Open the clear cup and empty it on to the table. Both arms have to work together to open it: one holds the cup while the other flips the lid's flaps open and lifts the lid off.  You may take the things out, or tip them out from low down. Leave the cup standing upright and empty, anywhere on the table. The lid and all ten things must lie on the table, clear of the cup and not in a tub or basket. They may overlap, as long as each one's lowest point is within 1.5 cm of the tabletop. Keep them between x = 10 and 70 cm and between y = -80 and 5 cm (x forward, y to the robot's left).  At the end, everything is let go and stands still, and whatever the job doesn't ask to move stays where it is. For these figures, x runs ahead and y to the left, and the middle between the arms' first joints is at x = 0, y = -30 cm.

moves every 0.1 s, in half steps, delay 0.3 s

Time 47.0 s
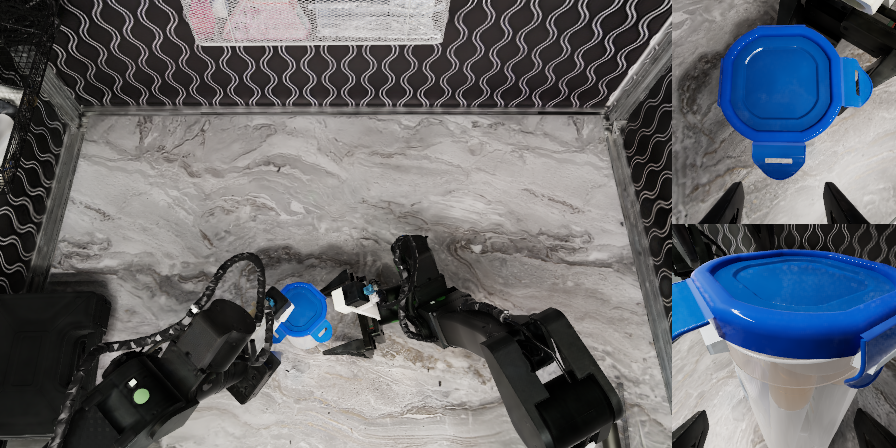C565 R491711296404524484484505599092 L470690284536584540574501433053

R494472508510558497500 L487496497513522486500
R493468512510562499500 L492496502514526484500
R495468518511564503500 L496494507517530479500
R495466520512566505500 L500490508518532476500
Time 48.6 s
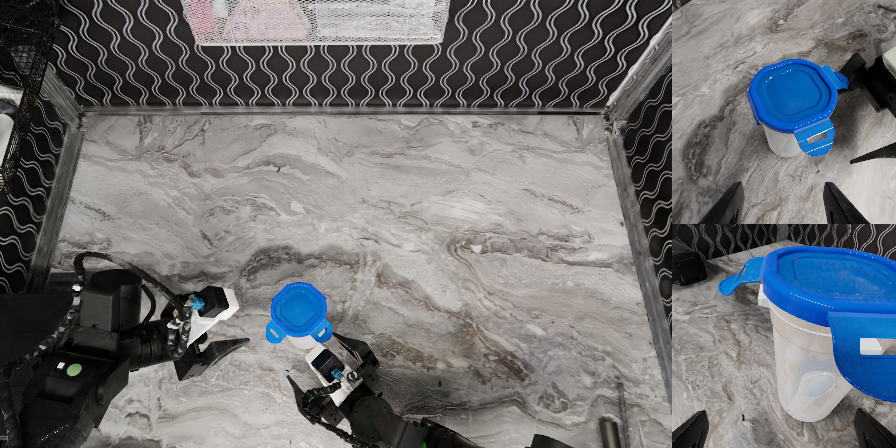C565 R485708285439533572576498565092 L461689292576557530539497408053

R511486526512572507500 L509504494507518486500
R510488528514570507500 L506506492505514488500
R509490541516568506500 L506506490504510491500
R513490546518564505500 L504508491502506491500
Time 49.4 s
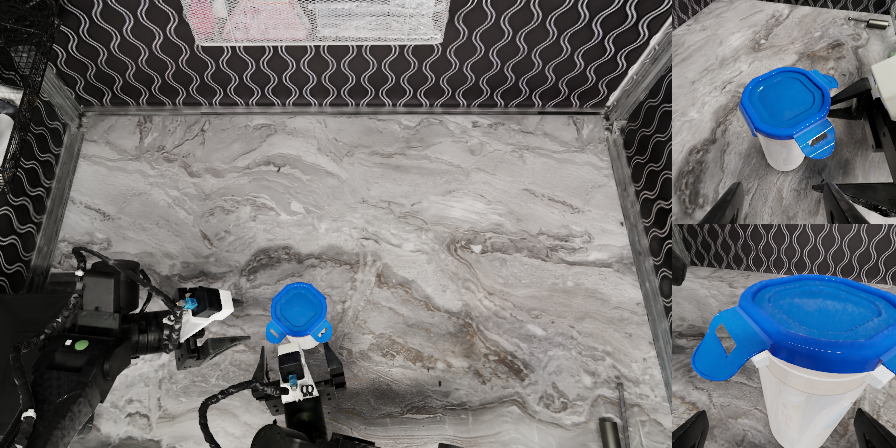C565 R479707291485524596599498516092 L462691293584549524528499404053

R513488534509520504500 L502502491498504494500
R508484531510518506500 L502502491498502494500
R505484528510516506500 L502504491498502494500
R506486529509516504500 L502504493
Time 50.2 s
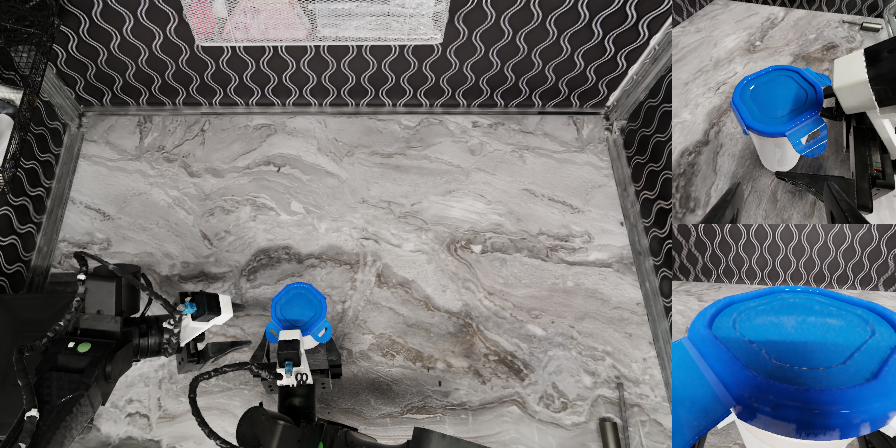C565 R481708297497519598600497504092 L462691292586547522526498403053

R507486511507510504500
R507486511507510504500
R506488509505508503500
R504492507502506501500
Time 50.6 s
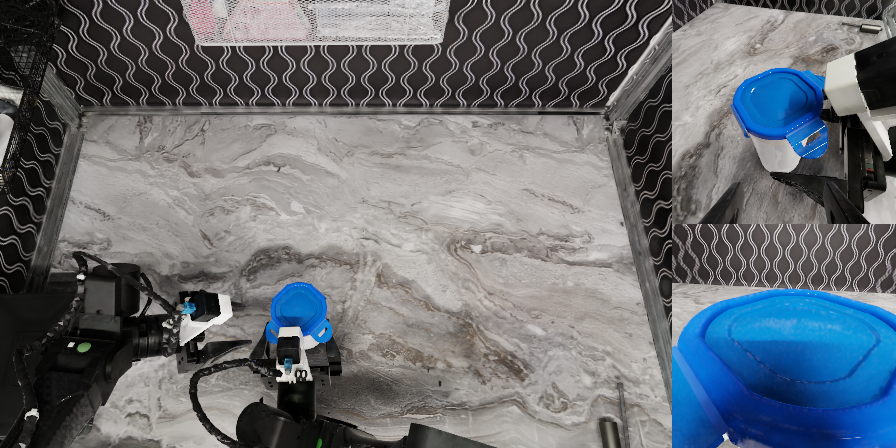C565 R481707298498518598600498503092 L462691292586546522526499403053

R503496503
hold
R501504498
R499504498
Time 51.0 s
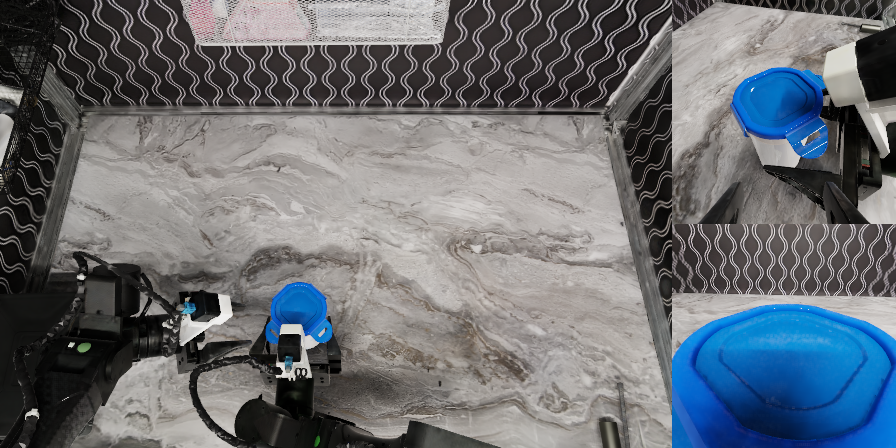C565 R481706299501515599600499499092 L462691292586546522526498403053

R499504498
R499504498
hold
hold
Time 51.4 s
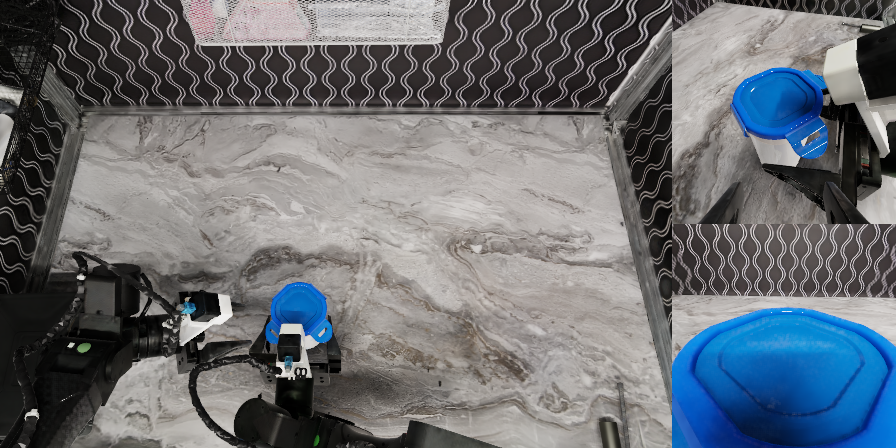C565 R482706299501515599600499499092 L462691292586546522526498403053

hold
hold
hold
R497500505
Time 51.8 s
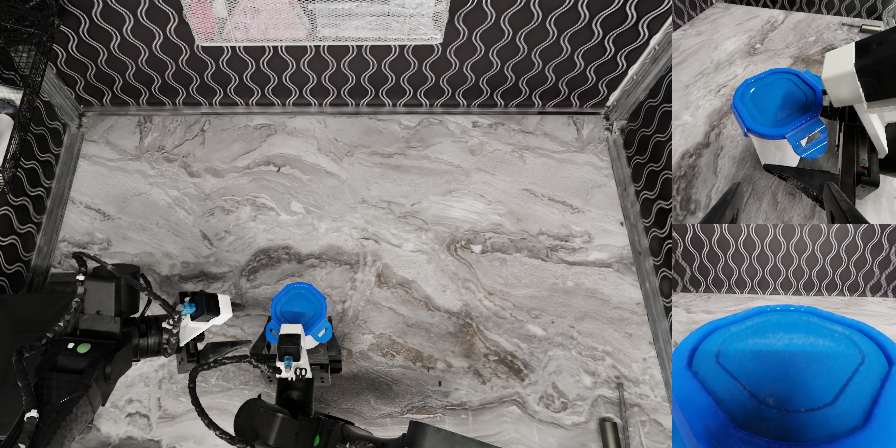C565 R482706299502516599600498499092 L462691292586546522526498403053

R497500511501498502500
R497500511
R498500509
R495500505
R495500503
R495500503
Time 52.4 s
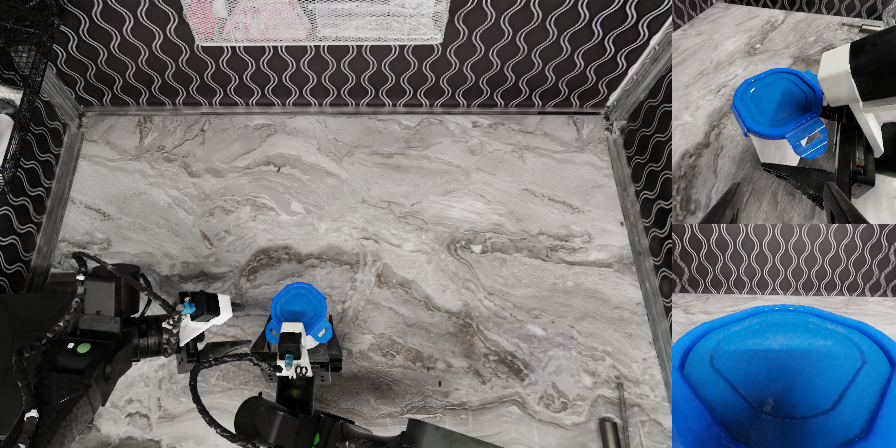C565 R482706300502515599600498498092 L462691292586546522526498403053

R495500503
R497502503
hold
hold
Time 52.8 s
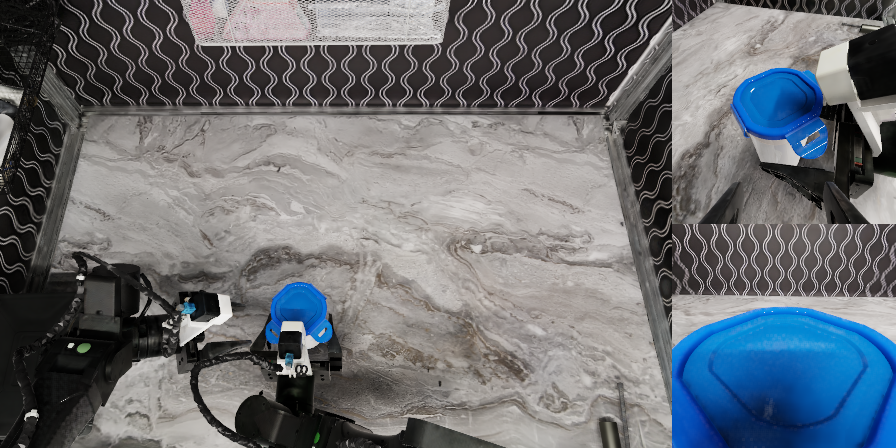C565 R482706300502515599600499499092 L462691292586546522526498403053

hold
hold
hold
hold
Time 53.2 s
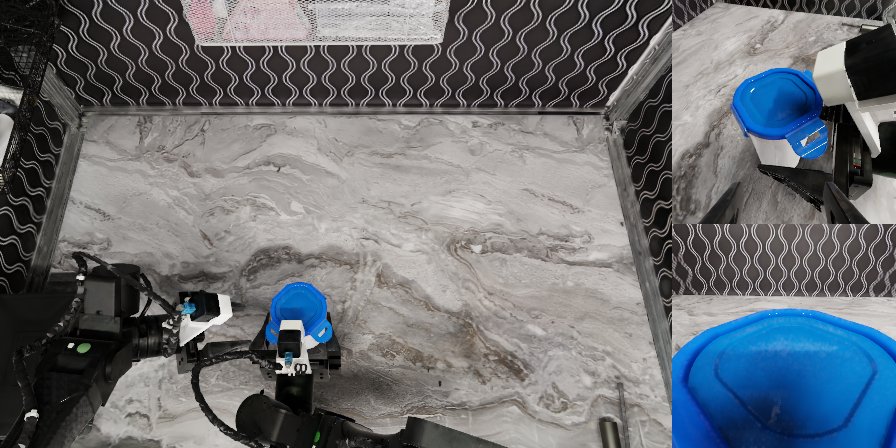C565 R481706301500515599600500500092 L462691292586546522526498403053

R504502499
R504502499
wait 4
R502500499500500500460
R500500500500500500460
R498498501500500500460
R498500499500500500460
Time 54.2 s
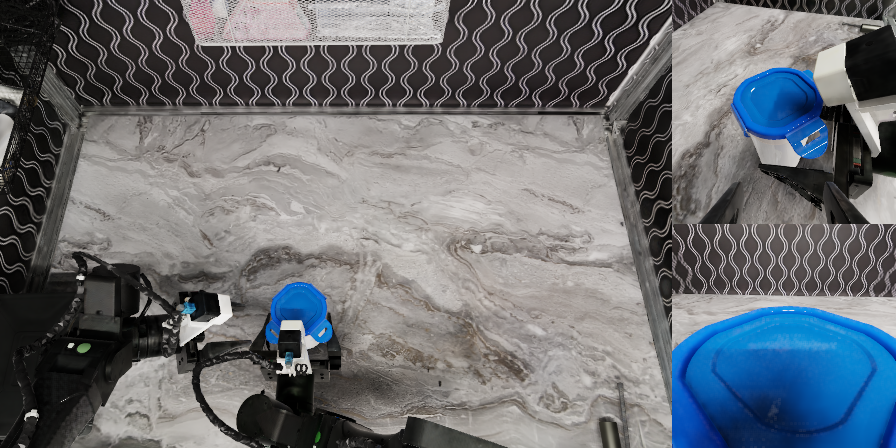C565 R482706301501515599600499499077 L462691292586546522526498403053

R498500499500500500460
R498494499500484500490 L501502502
R496490499500466500490 L501506502
R496486499500452500490 L503508503
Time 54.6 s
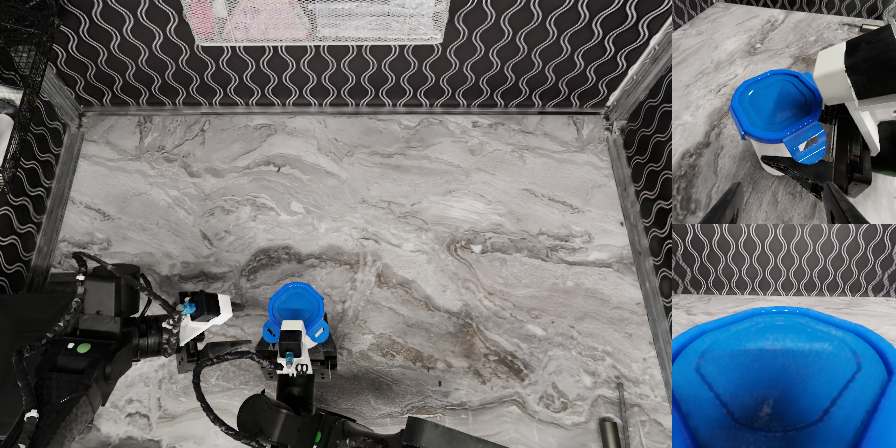C565 R482706301501515599600499499077 L462691292586546522526498403053

R491482498499444498490 L503510503
R487480499501442498490 L505508505501500498500
R483480498502440499490 L508510506
R479480493504438499490 L510510508
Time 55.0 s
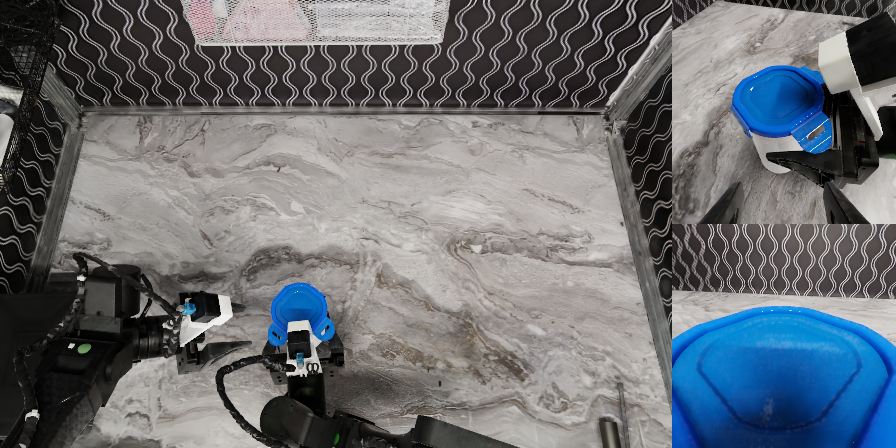C565 R483706300484516597599500516077 L462692292586547522526498404053

R478480489504436501490 L513508509
R475482486504434501490 L515508508501502498500
R475484484504434501490 L517512508
R474486480505432503490 L517512510
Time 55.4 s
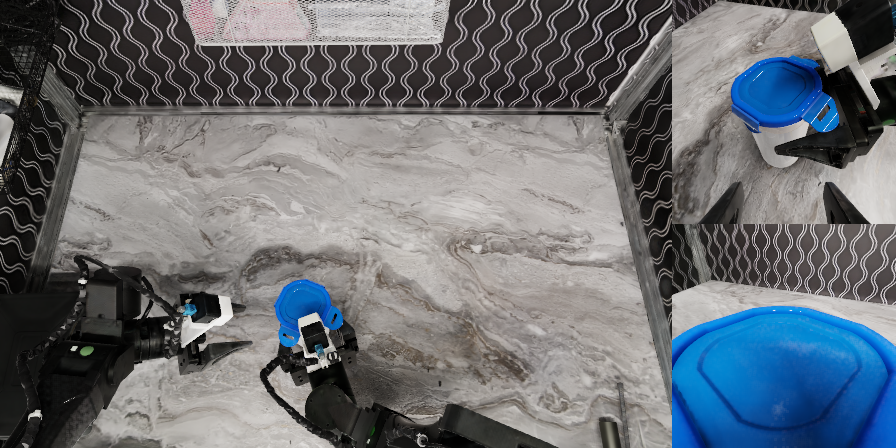C565 R484706302460518590591500541077 L462693292586546524527499404053

R473490476503430503490 L519512509501500496500
R472494472503428503490 L520510511
R471500469502428501490 L522512513
R472500466501444502490 L527506515
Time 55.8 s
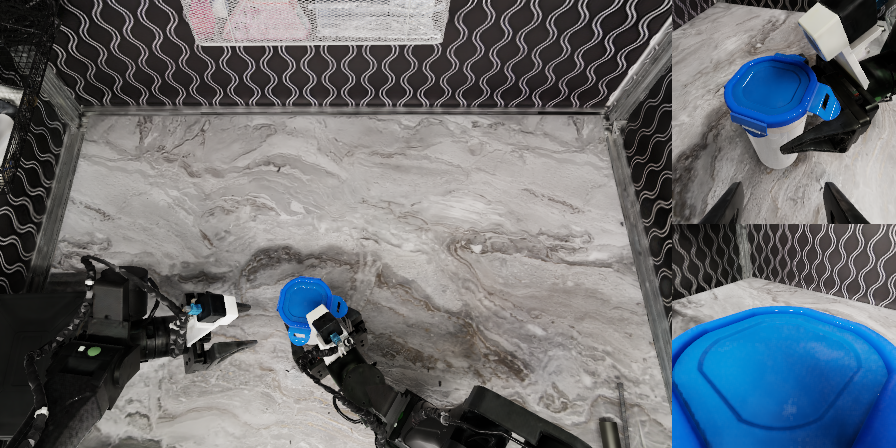C565 R484706303438517576577500563077 L464694293586545523527498404053

R474500466501460502490 L529504515
R477500469501474502490 L526502514
R480500472501480502490 L525502514
R484500479501486502490 L518504512
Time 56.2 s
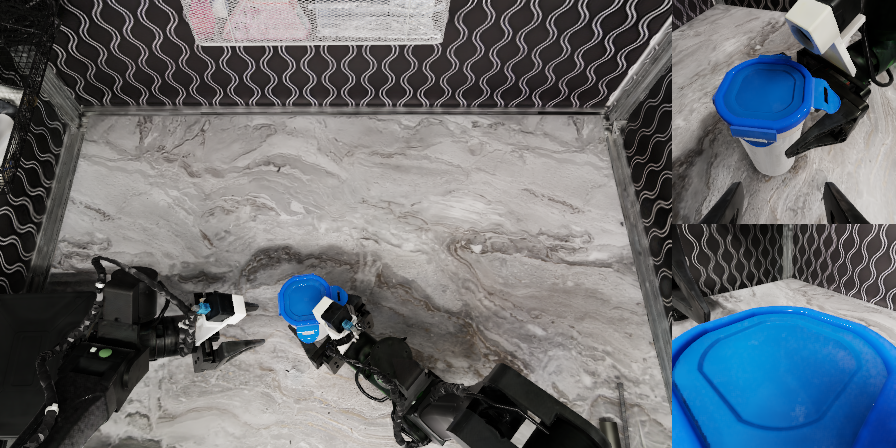C565 R484706303422517561561500579077 L468695293587544523526498404053

R487500483501488502490 L518504512
R490498486500492500490 L518504512
R493498489 L522504511
R496500493 L517502510
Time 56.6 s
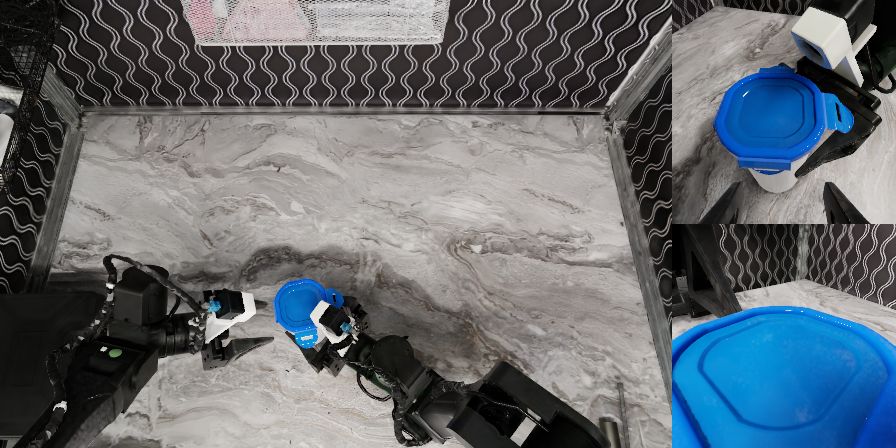C565 R482706301419516556557500582077 L470695294587544523527498404053

R497500495 L511500509
R497500497 L509500510
L508500508
L508500508
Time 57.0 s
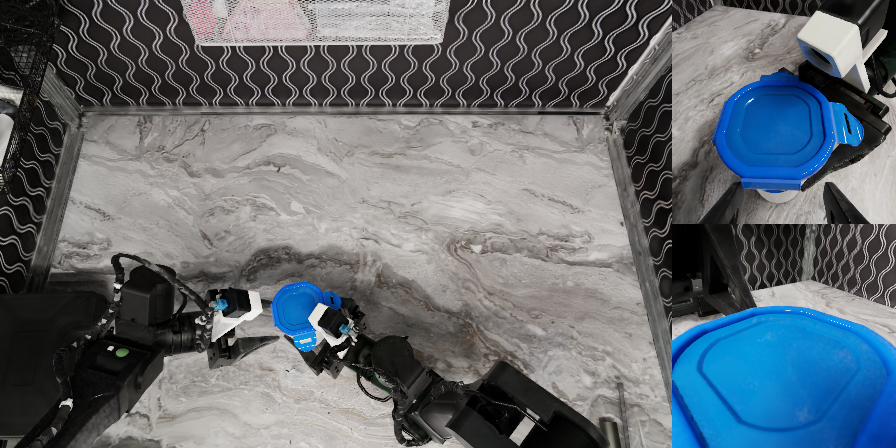C565 R481706300417516554555500584077 L472696295587544523527498404053

L508500506
L506500507
L503496505
L501496504
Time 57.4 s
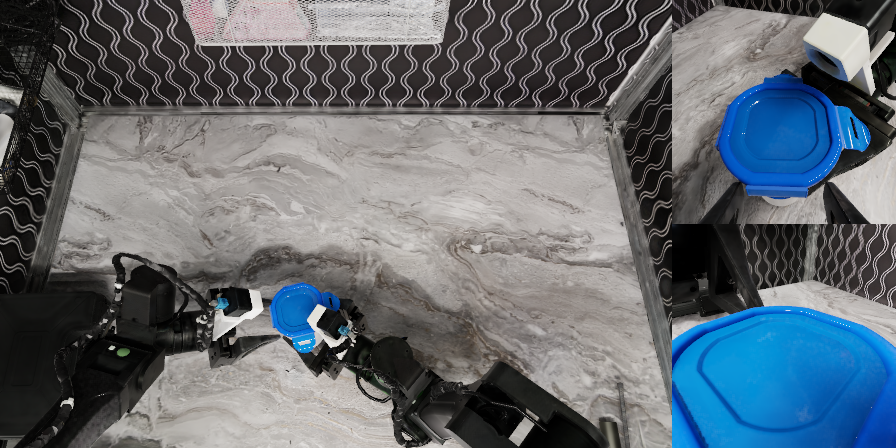C565 R481706300417516554554500584077 L472696295587544523527497404053

L501496504
L501496502
L501496502
L501496502
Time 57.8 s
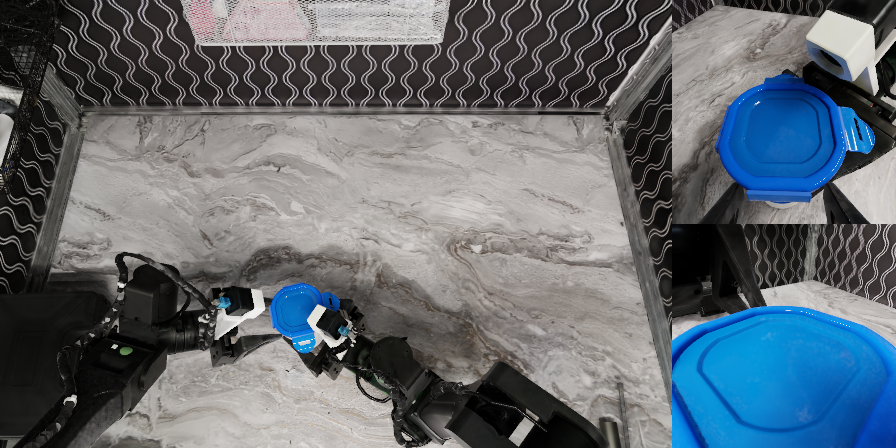C565 R481706300417516554554500584077 L473696295587544523527498404053

L501496502
L501496502
hold
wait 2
L500500500500502500464
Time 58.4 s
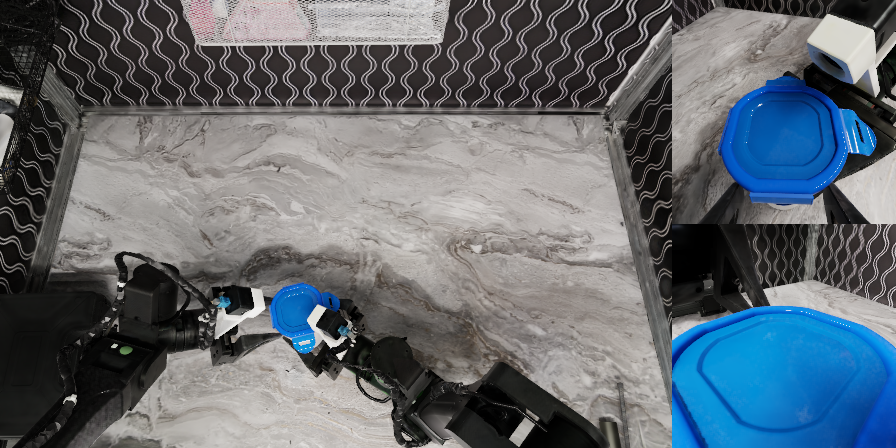C565 R481706300417516554554500584077 L473696296587544524527498404053

L500500500500502500464
L501498498499502498481
L503496497499502498485
L503496497499502498485
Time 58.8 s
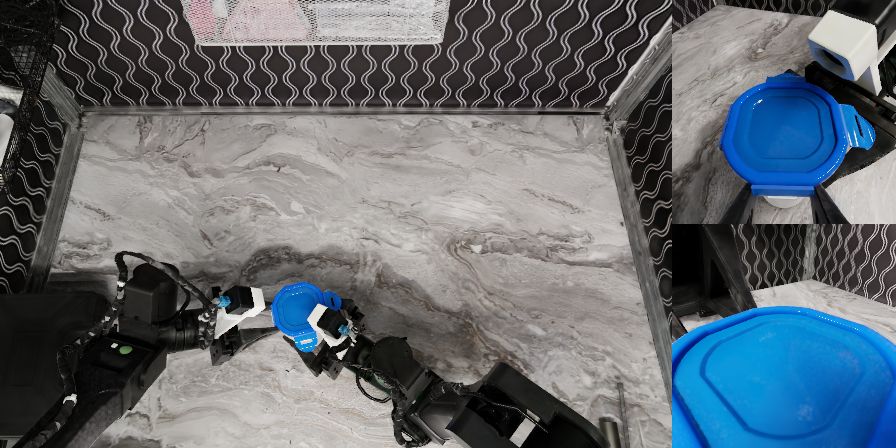C565 R481706300417516554555501584077 L472696296586545524527499404033

L503498497499502498485
L499498498496502516490
L498498499492502531490
L495498497489502544490
L493500496489500553490
L490502494490500555490
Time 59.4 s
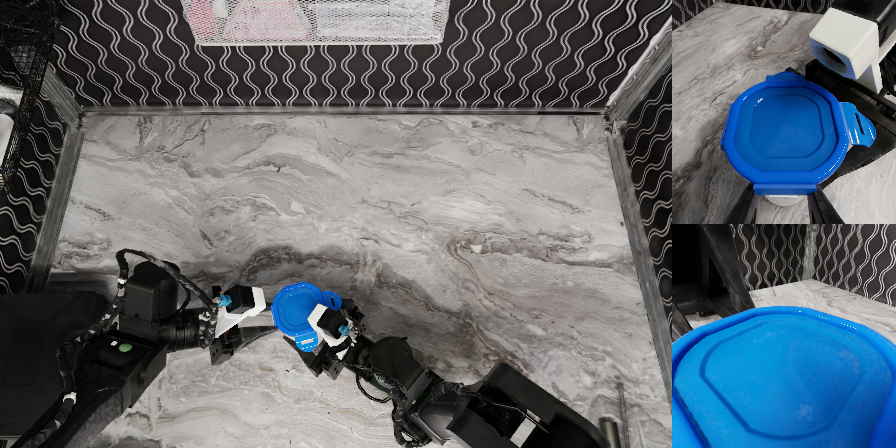C565 R481706300418516554555501583077 L472696296584550522527498404033

L490502494490500555490
L490502494490500555490
L488502493490500555490
R497500497 L490502494493500537522
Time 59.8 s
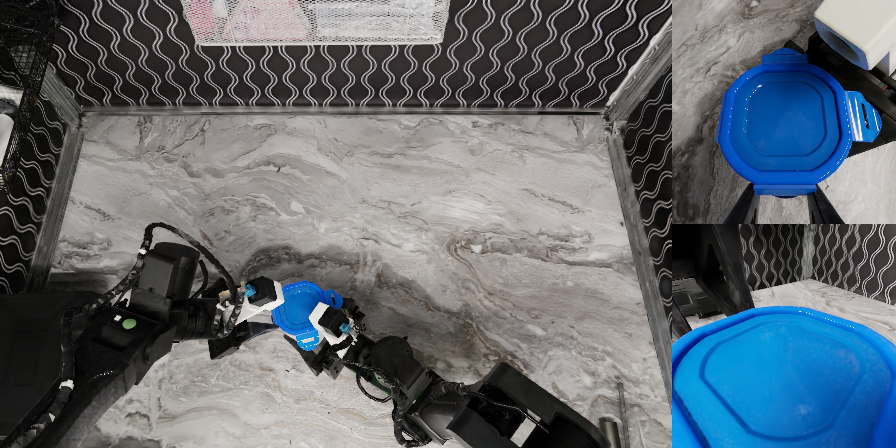C565 R481706300418516555556502583077 L471696296567572518526499404033

L492504494498500521522
L492506494499500511516
L485512492496498509500
L486512493496498509500
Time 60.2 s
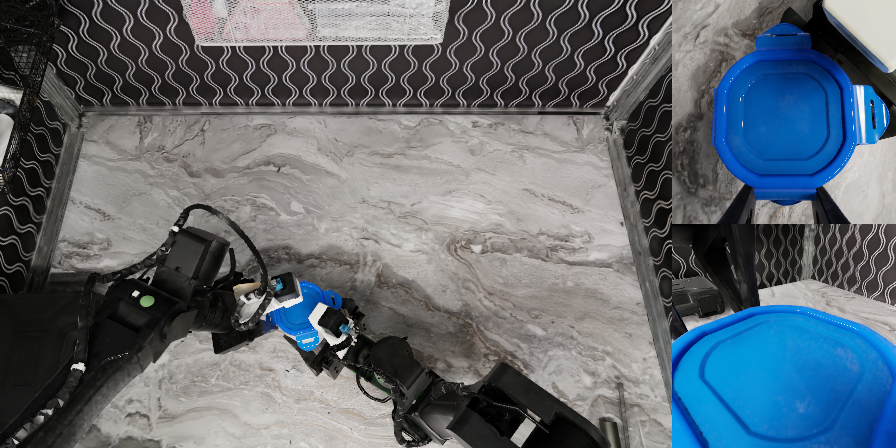C565 R481706300418516554555500584077 L472694296553584514525501403053

L484510496498496509500
L479494491496494501500
L472476487498492492500
R500496500499484502490 L469464492498504486500
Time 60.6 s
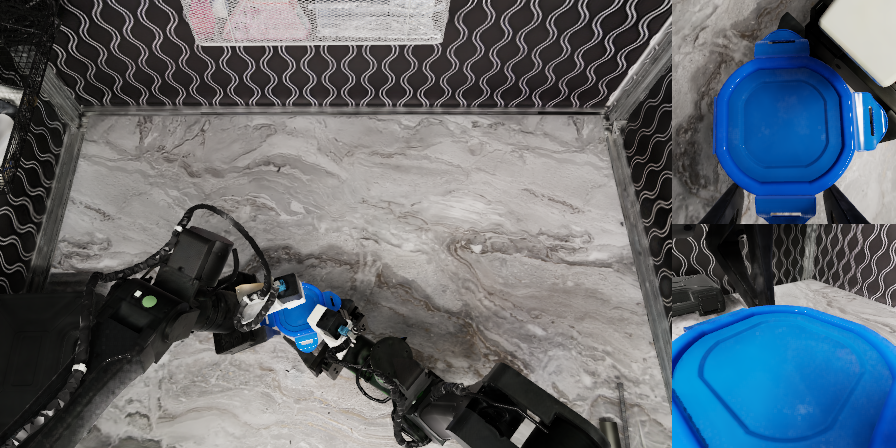C565 R481706300418517554555500584077 L471695296551585514525501403053

R499492498501468502490 L468458496501518481500
R499490496501454502490 L475466500502534479500
R499488496501448502490 L484476502502542477500
R496486493501446502490 L490492503500548477500
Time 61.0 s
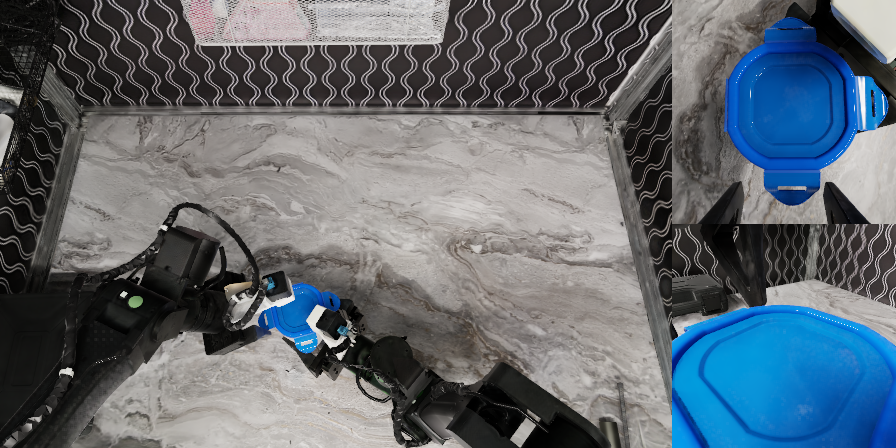C565 R480706299414517549550500587077 L466692296553584514527499404053

R495486489503446503490 L494498500498548476500
R494486487503444505490 L500500500498550476500
R494486487506444507490 L502500499497548474500
R495486489506444507490 L508504500497548472500
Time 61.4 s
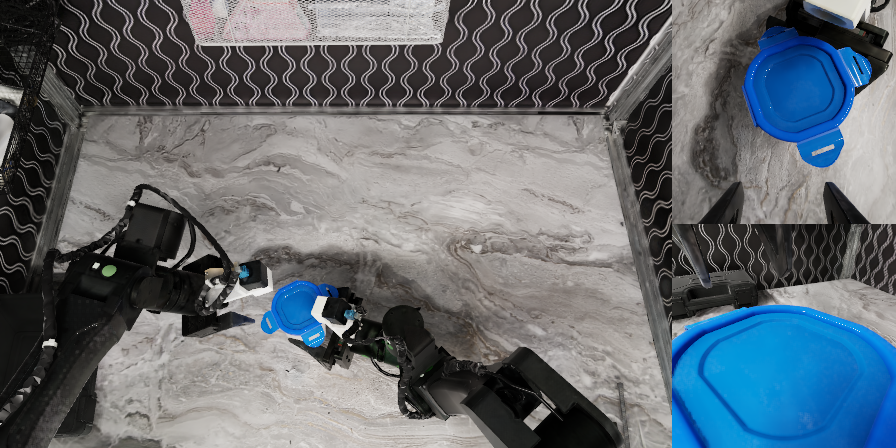C565 R481706300406519527528503596077 L463690300561579505509499400053

R497488488508446506490 L510508497495546472500
R499492490508448506490 L514508496492544471500
R502494491508450506490 L517508495492544471500
R504498493506452507490 L523506492490542472500
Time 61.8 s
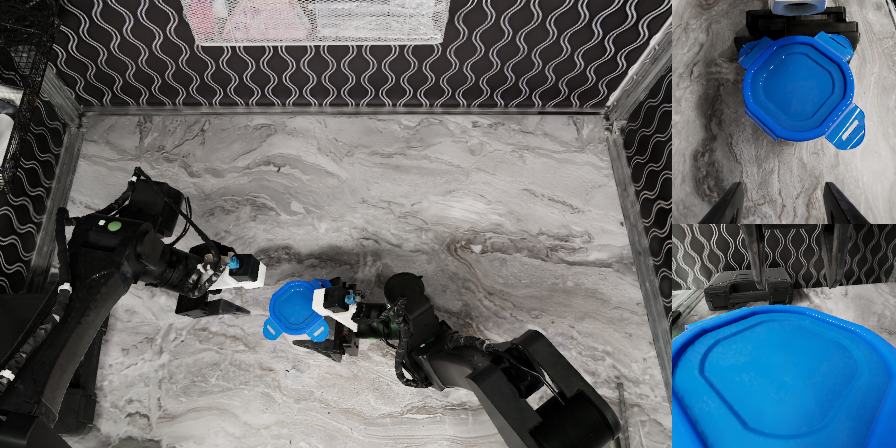C565 R480706299402518502503505600077 L463692304568573490487499401053

R506500492506452507490 L525506487486542473500
R508502492504462507490 L529504478484530473500
R510502491504474507490 L529500469483520476500
R510502491502484508490 L525494462484512479500
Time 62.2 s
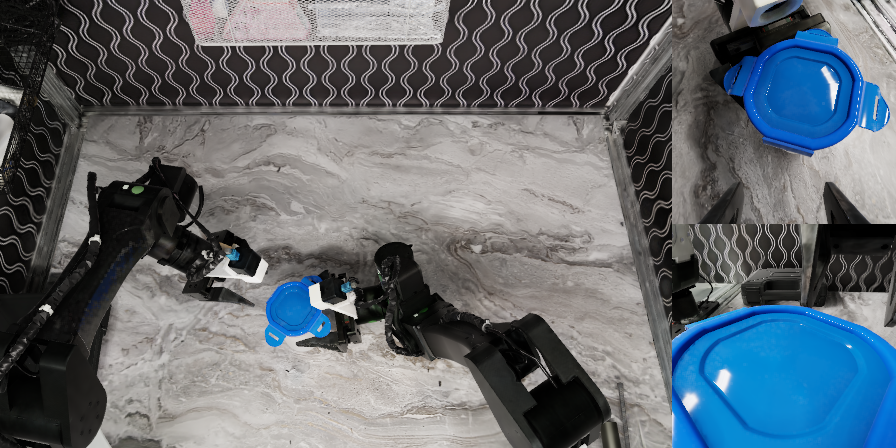C565 R479706299404518479479504598077 L465695308571566475466501406053

R509500495502490506490 L524490467486506485500
R508500500499494504490 L521494471487502489500
R507500504 L521496471485500492500
R505500505 L521498471485498492500
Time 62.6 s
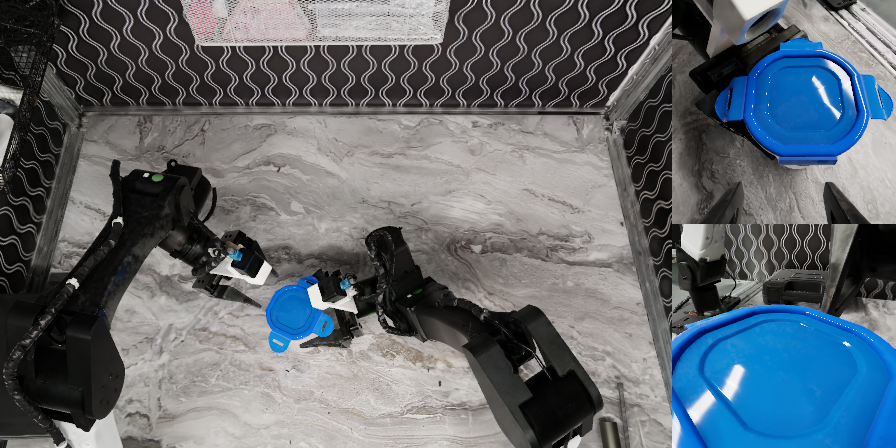C565 R479706297406517470470501595077 L469696307573560467457503410053

R506500507 L520498474488498493500
R503500505 L515496479488496493500
R502500506 L510492483490496494500
R500500506 L508488483490496494500
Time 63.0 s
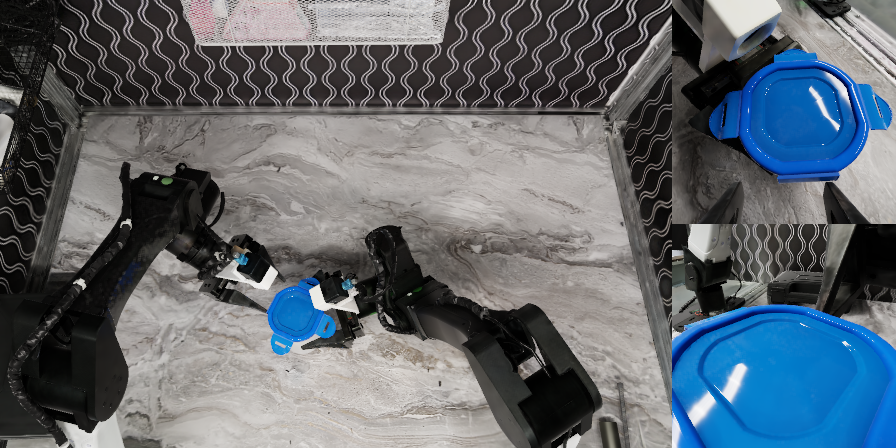C565 R480706297407516468468501595077 L471697305573559465456502410053

R499500504 L506488484490496494500
R499500504 L505488482490496494500
R499502504 L505488482490496494500
R499500504 L506486484492498494500
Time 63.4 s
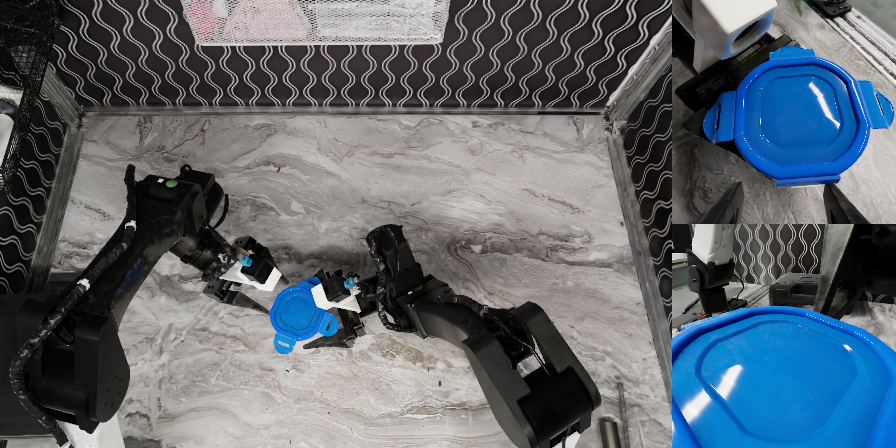C565 R480706297407515467467502594077 L472698305573559465456501410053

R499502504 L504484491497498495500
R499500504 L502486493
R499500504 L498492494
R499500504 L497498495
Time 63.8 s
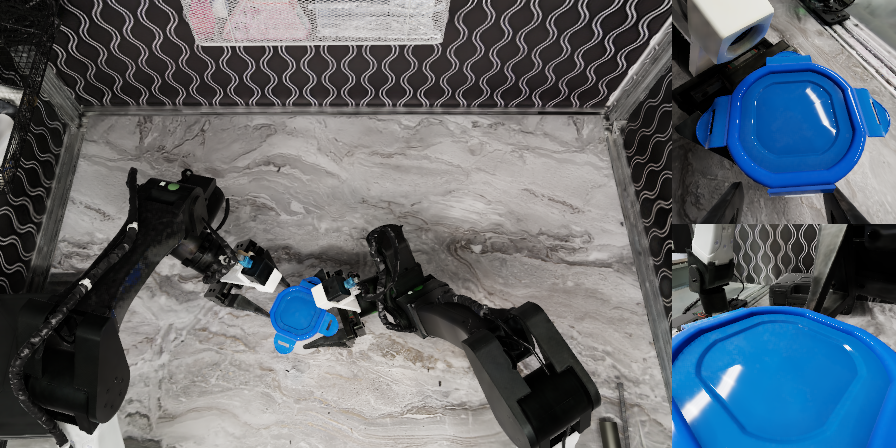C565 R480706297407515467467502594077 L473697303575556464457499410053

R499502504 L497502497
hold
hold
hold
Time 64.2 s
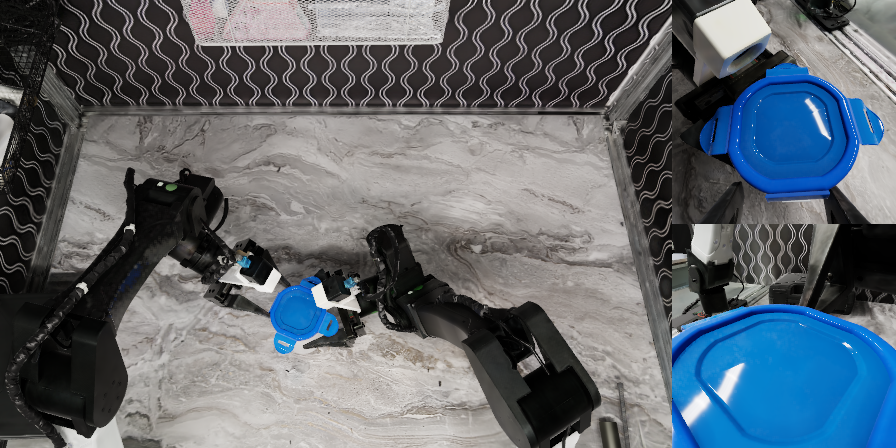C565 R480706297407515467467502594077 L473696303575555464457499410053

hold
L499502496498494499500
L497502490497490495500
L498502494499490496500
L501498502503494497500
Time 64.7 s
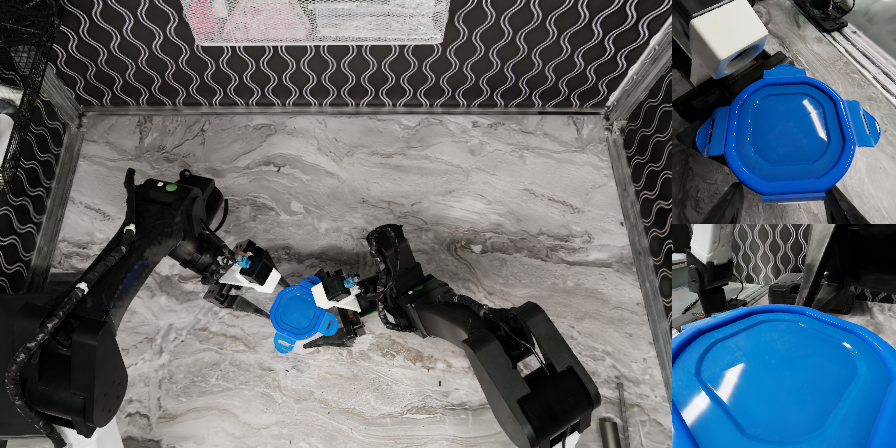C565 R480706297406515468468502595077 L473696302575555463458498409053

L502498506
L502498506
L502498506
L502500506
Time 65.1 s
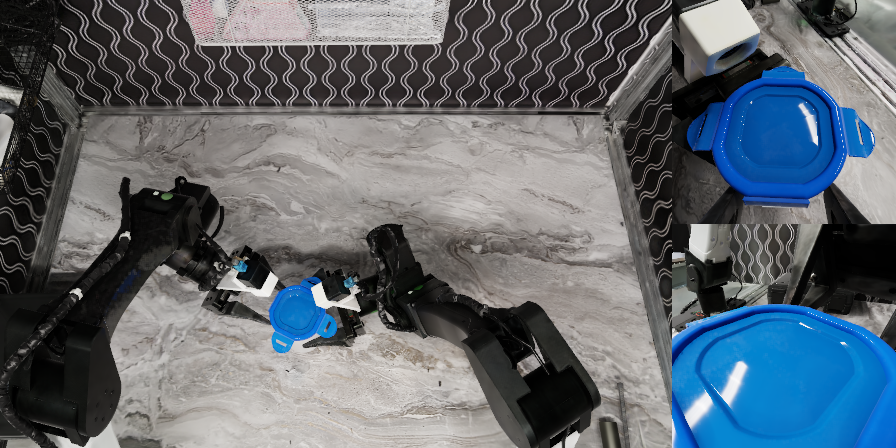C565 R480706297406515468468501595077 L473696300577553466461497408053

L502498506
L502498506
L501500504
hold
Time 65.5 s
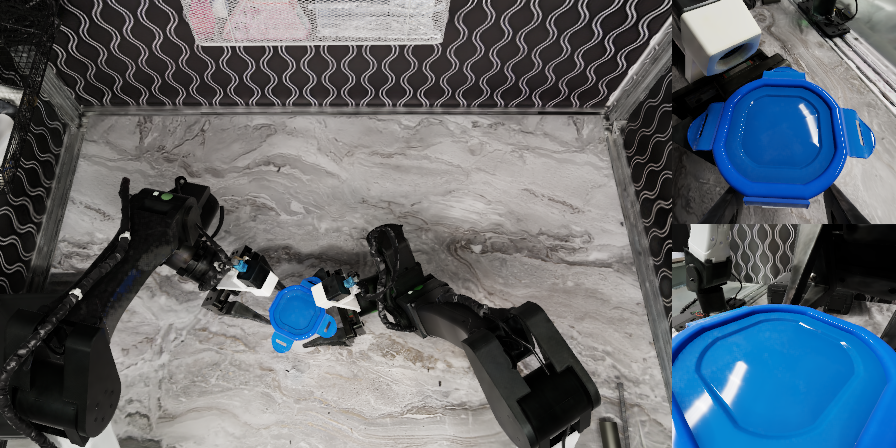C565 R480706298406515468468501595077 L473696301577553466461497408053

hold
hold
hold
L500500500498500501463
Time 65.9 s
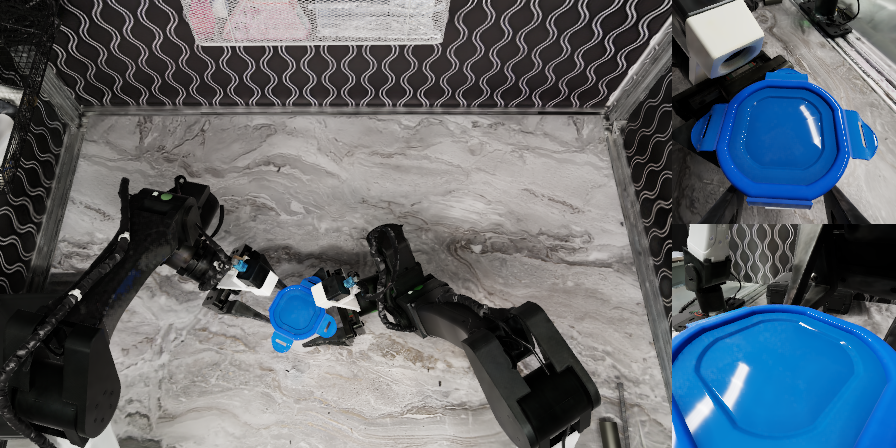C565 R480706298406515468468501595077 L473696301578553467462498408053

L500500500498500501463
L503498497498500501480
L505500495496500501485
L505500495498500501485
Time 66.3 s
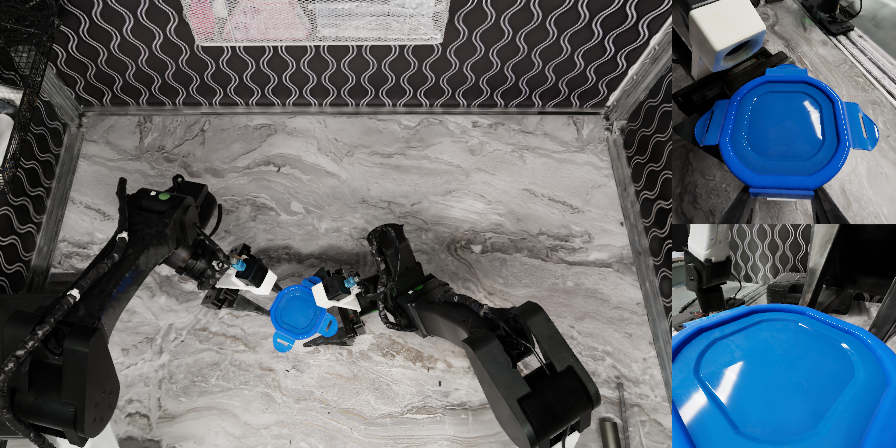C565 R480706298406515468468501595077 L472696302578554468462499407033

L503500495498500501485
L502500499504500515490
L501500504512500530490
L500502506518500543490
L498502507522500550490
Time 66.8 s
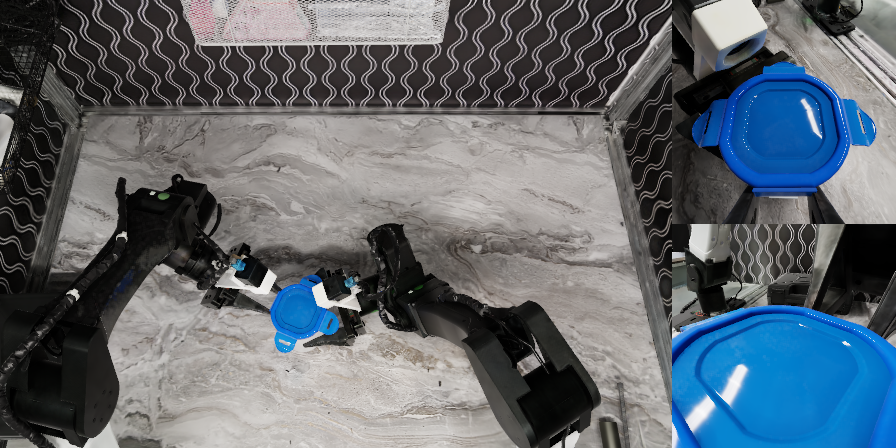C565 R480706298406515468468501595077 L472696302578554468462499407033

L496502509525500553490
L494502510525500553490
L494502510526500551490
L494502510526500551490
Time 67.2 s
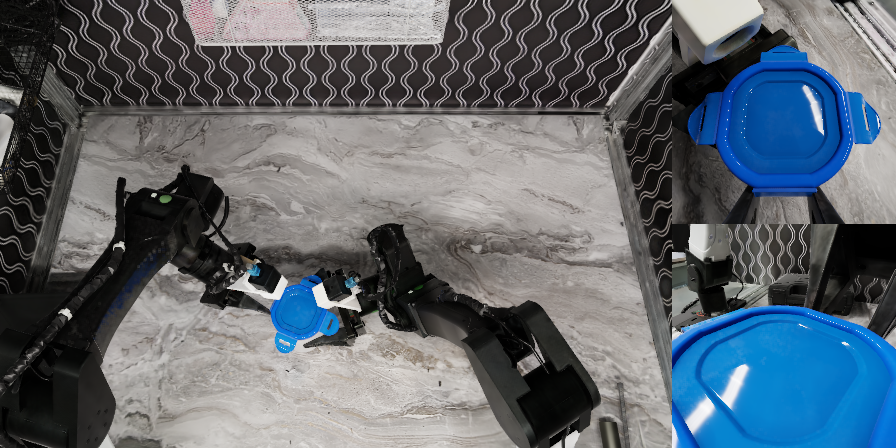C565 R480706297407515468467501595077 L471696302563573474462499407033

L494502510525500547490
L494502510523500546490
L496504509515500531514
L498502509509500518512
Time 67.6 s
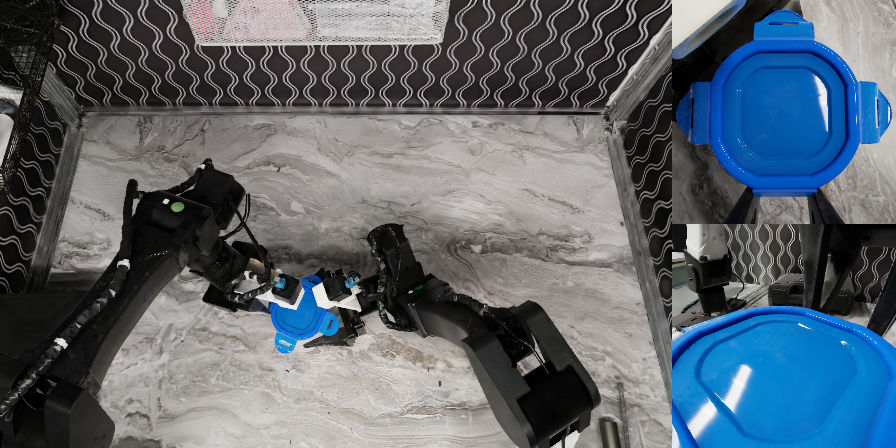C565 R480706297407515468467501595077 L470696303541590484462501408033

L500502508504500507509
L493500514505498505500
L493500514505500505500
L493500514505500505500
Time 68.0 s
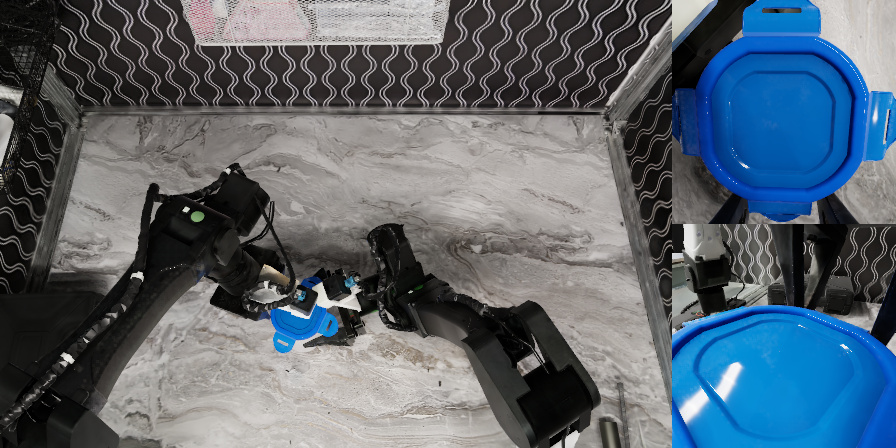C565 R480706298406515468468501595077 L471696302531594488461501408044

L493500514505502503473
L495502512505500503473
L498504509502500501485
L498506507501500502485
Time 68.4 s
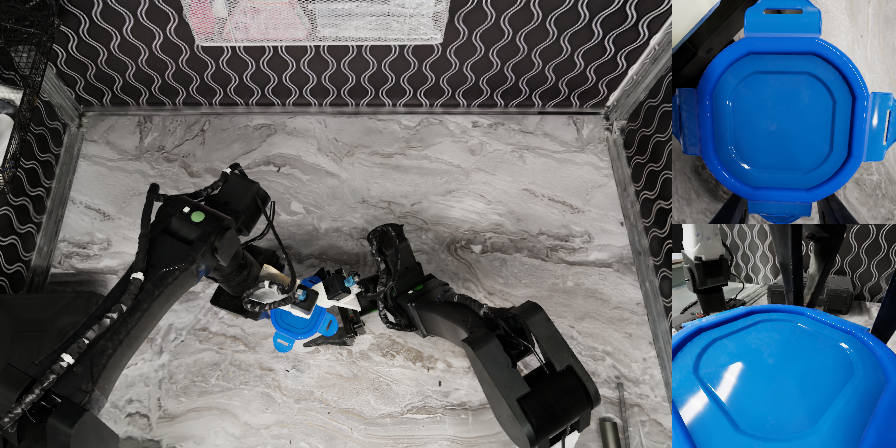C565 R480706298406515468468501595077 L470695303529595489461502408033

L498504507500500500485
L500494506498500494490
L501484504495500489490
L496478501494500487490
L491476498492500488490
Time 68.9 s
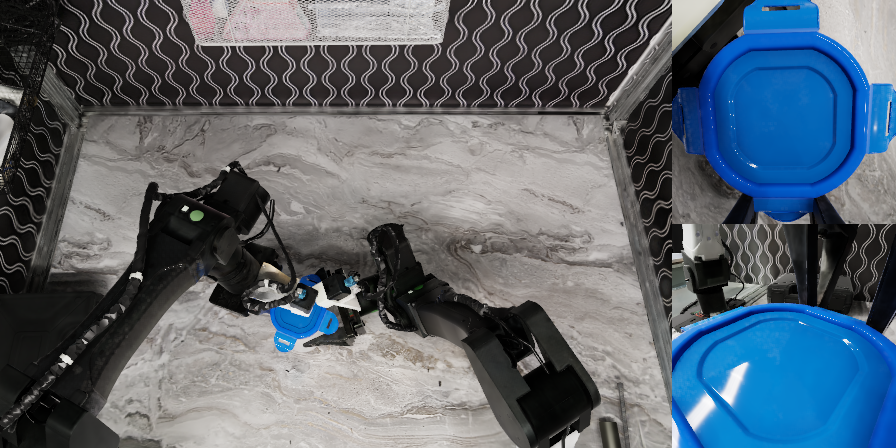C565 R480706298406515468468501595077 L470695303529595490461502408033

L468478490494494491490
L449476481494490493490
L428478472497484495490
L418476464499480496490
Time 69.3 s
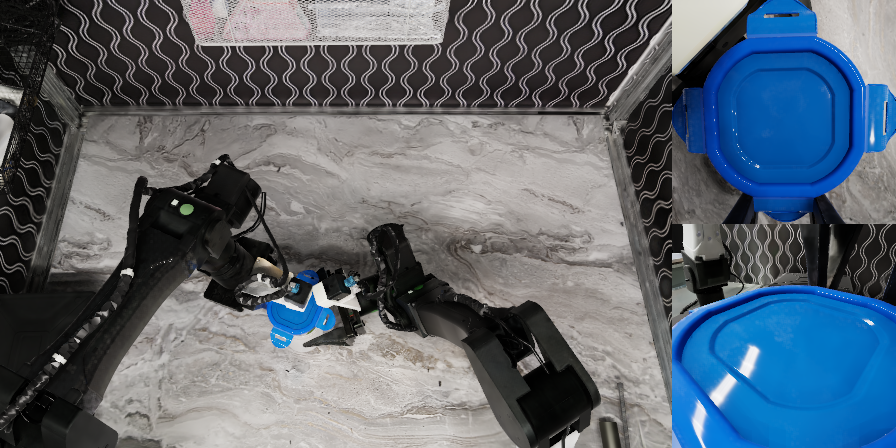C565 R480706298406515468468501595077 L468692304532594489462502408033

L424478463499482496490
L453484471499488496490
L462494475498490499490
L467500476498492499490
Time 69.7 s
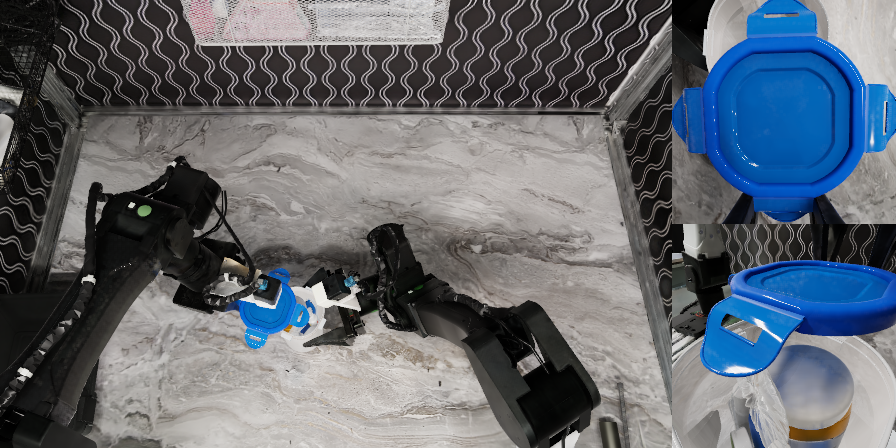C565 R480706298406515468468501595077 L457690302533594492471502404033

L463500477498490499490
L464496481499490498490
L470494481502492499490
L476498482500494500490
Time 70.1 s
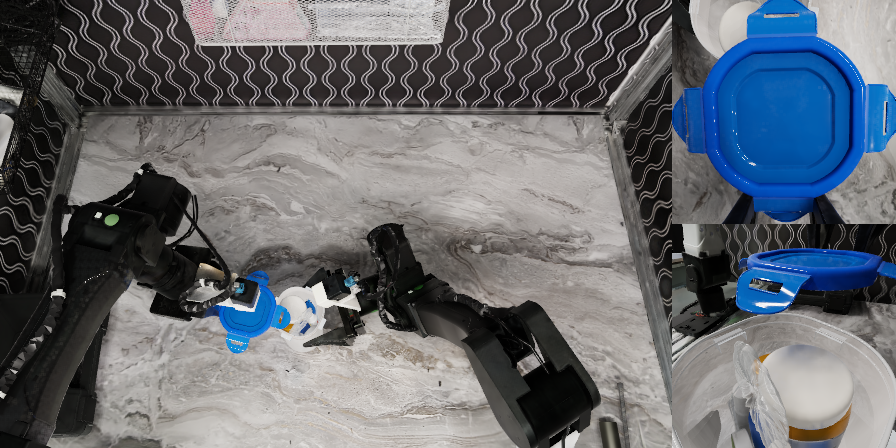C565 R480706298406515468468501595077 L450690300534594493478501403033

L479498483500494500490
L477498485
L477500483500494500490
L479500483
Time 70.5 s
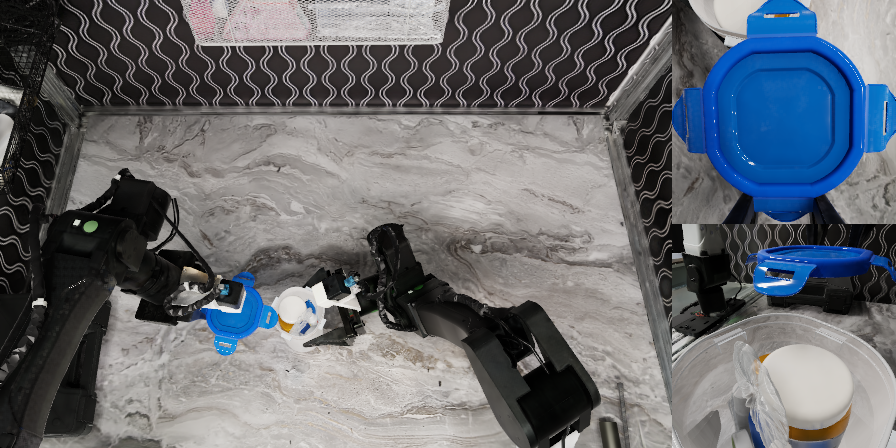C565 R480706298406515468468501595077 L446689299534594495481502402033

L485498483
L491498488
L494498487
L494498487
